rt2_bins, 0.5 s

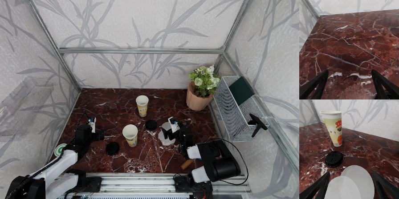R 326 -192 90, 83 44 -35, 49 -87 5, 94. L 296 284 93, 80 3 -60, -2 -100 -8, 94. Camera -121 -62 894, 64 0 -77, 0 -100 0

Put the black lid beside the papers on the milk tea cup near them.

0 108 161 136 138 125 175 0 92 100 132 126 154 88 0
